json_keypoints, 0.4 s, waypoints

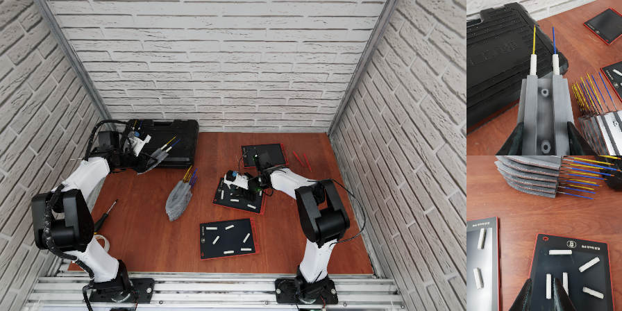R 334 -66 88, 6 73 -68, 100 -8 0, 21. L 441 273 169, 57 -47 -67, -55 -83 12, 42. Camera -134 -58 910, 63 0 -78, 0 -100 1
{"right": {"points": [326.9, -153.2, 170.1, 313.4, -64.1, 88.3, 353.9, -67.2, 88.4]}, "left": {"points": [372.0, 329.5, 249.3, 423.8, 247.0, 172.7, 457.5, 298.2, 165.3]}}

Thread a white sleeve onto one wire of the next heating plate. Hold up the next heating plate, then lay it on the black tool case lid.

{"right": {"points": [330.2, -162.4, 146.2, 315.3, -70.9, 67.3, 356.2, -73.8, 66.8]}, "left": {"points": [431.2, 338.3, 260.3, 515.8, 302.7, 182.3, 521.2, 322.0, 181.9]}}
